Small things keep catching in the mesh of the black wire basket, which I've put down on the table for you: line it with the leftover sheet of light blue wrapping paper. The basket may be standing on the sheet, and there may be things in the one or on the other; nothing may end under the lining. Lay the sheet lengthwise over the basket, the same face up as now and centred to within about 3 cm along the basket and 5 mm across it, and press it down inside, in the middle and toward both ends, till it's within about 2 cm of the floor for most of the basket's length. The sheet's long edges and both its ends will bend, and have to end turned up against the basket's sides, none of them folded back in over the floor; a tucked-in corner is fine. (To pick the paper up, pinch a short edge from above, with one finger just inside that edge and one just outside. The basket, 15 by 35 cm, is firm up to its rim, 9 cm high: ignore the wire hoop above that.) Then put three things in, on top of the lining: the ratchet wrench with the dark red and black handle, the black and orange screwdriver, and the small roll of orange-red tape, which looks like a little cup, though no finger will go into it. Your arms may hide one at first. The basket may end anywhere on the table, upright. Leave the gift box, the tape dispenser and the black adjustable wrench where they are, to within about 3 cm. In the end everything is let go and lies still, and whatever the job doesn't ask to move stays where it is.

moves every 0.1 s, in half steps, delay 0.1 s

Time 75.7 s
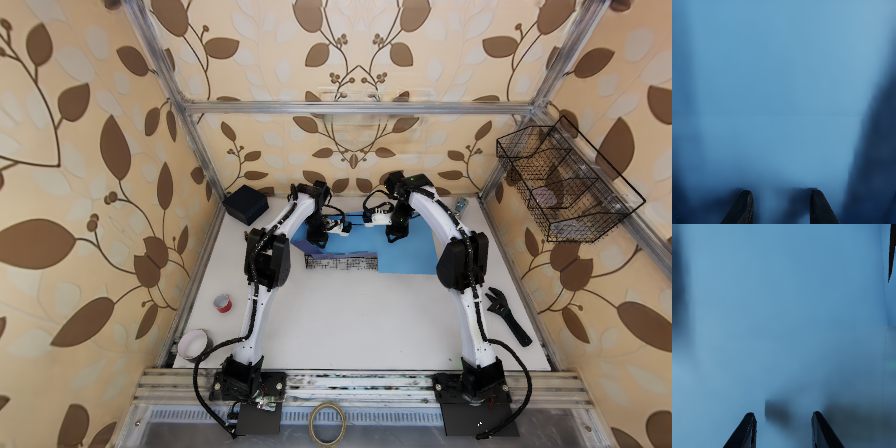C551 R547695394487599502509499600031 L488705395517599500497500400031

R502574496498486498500 L498530498501500508500
R502574498498492496500 L498532500501500510500
R504552504 L500526502501500508500
R503542508504498498500 L500530502501498508500
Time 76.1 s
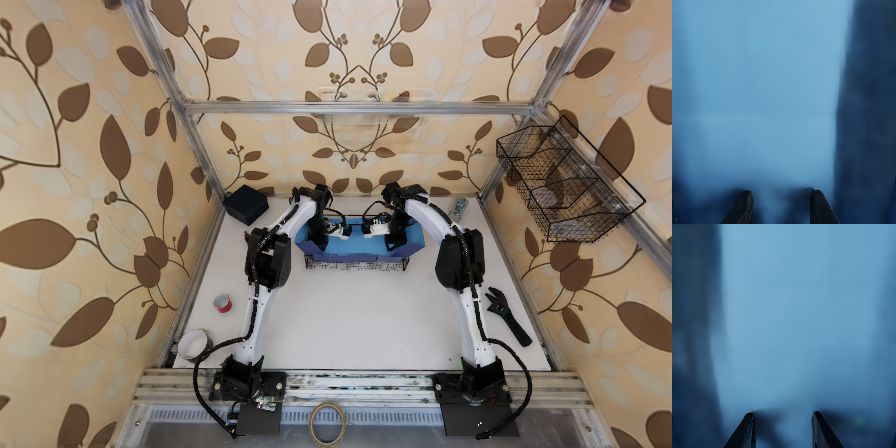C551 R547705393488599500504501600031 L489708395514599500496501400031

R504546504502498496500 L496534500499498508500
R506548497499498494500 L496536498499498508500
R506540497499498494500 L496530500499498506500
R506538495497498494500 L496528500499496506500
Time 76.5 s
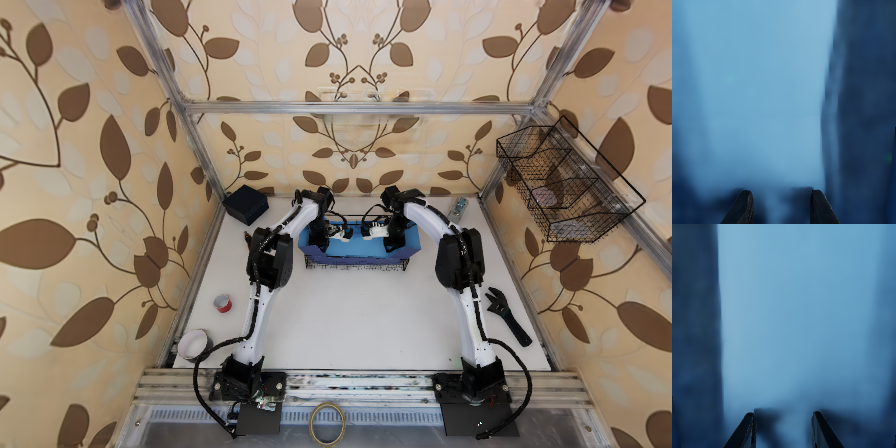C551 R547710394488599502504499600031 L488712395512599500496500400031

R505536493497498494500 L498526500499496506500
R505538491495498494500 L498528498499496506500
R507538489495498492500 L498530496499498506500
R507538489495498492500 L498530496499498506500
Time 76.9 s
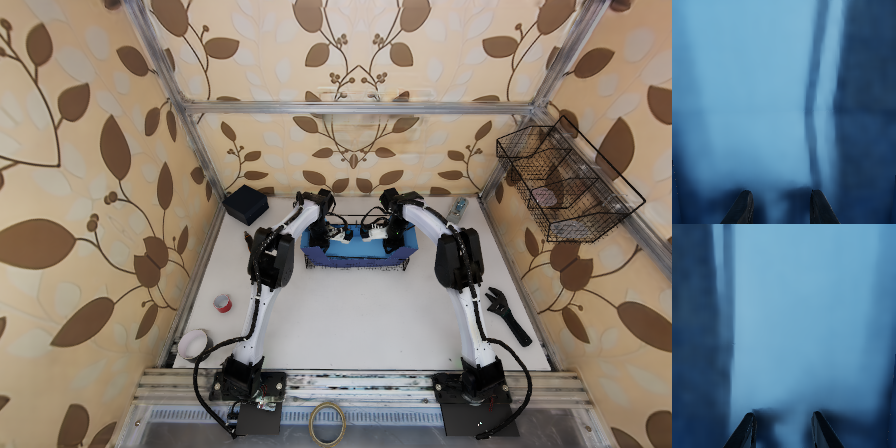C551 R547712395489599502504498600031 L488714395510599500496501400031

R507536489495498494500 L496526498499498506500
R507532489495500494500 L498520500499498506500
R507526489495500494500 L496516498
R507522487495500494500 L498514498
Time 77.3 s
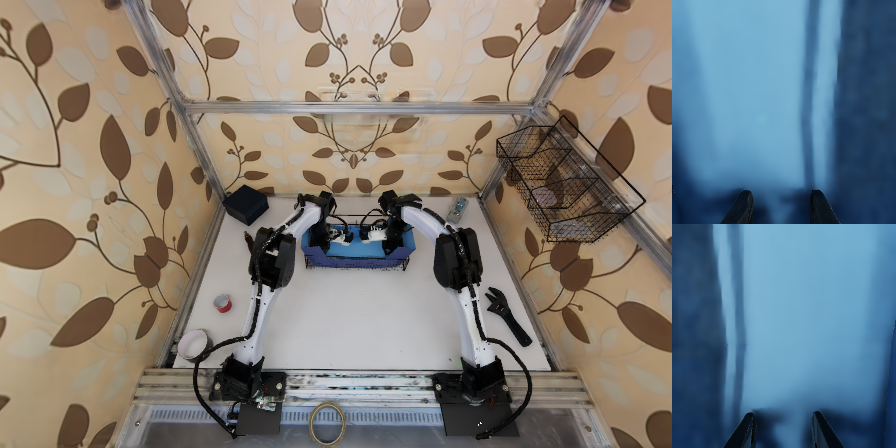C551 R547714395490599503503498600031 L488716395509600500496501400031

R507520487494500497500 L498510500
R507520485494500497500 L498510500
R509520487494500497500 L498508500
R507518487494500497500
